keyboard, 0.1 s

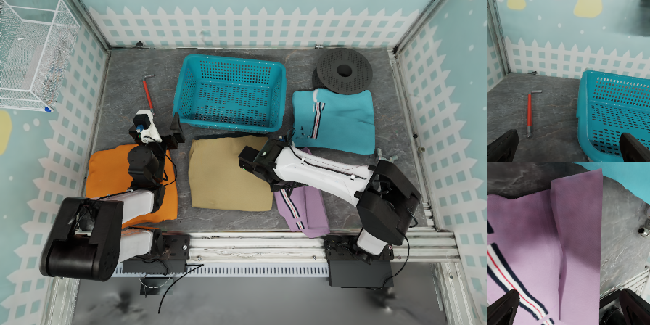R 174 749 195, 51 84 15, 85 -53 5, 93. L -237 682 356, 0 10 99, 100 -9 1, 93. Camera 837, 1 95 31, 100 -1 0

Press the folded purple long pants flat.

R> d5 f9 w4 l4
